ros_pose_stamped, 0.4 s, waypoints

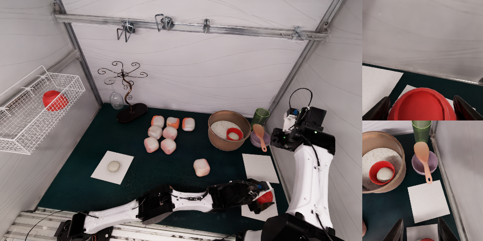R 350 -425 288, 63 -14 -77, -21 -98 0, 41. L 209 -424 83, 28 -95 -13, -96 -28 1, 80. Camera -91 -58 804, 69 4 -72, 10 -99 4
right_pose: {position: {x: 0.3498, y: -0.4253, z: 0.2881}, orientation: {x: 0.934, y: -0.099, z: 0.341, w: 0.038}}
right_gripper: {position: 0.0415}
left_pose: {position: {x: 0.2090, y: -0.4237, z: 0.0827}, orientation: {x: 0.603, y: -0.448, z: 0.527, w: 0.398}}
left_gripper: {position: 0.0795}

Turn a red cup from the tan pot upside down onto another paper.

right_pose: {position: {x: 0.3500, y: -0.4253, z: 0.2879}, orientation: {x: 0.934, y: -0.099, z: 0.340, w: 0.038}}
right_gripper: {position: 0.0414}
left_pose: {position: {x: 0.2081, y: -0.4248, z: 0.0502}, orientation: {x: 0.613, y: -0.457, z: 0.515, w: 0.387}}
left_gripper: {position: 0.0736}
